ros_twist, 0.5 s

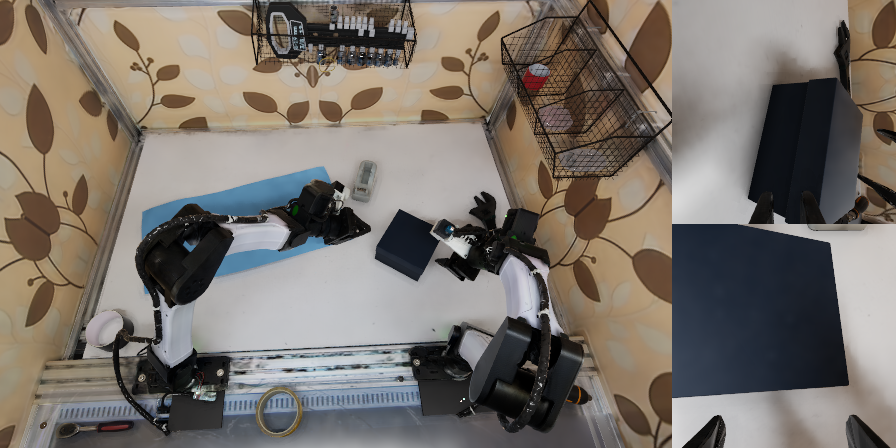R 239 -309 95, 55 39 -74, 77 -58 26, 67. L 310 -117 78, 16 -82 -54, -15 -56 81, 14. Camera -140 -21 875, 51 -3 -86, -5 -100 1

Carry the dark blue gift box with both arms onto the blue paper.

right_twist: {linear: {x: -0.004, y: 0.000, z: -0.075}, angular: {x: 0.00, y: -0.01, z: 0.02}}
right_gripper: {position: 0.071}
left_twist: {linear: {x: 0.044, y: -0.034, z: -0.011}, angular: {x: 0.17, y: -0.10, z: -0.46}}
left_gripper: {position: 0.010}
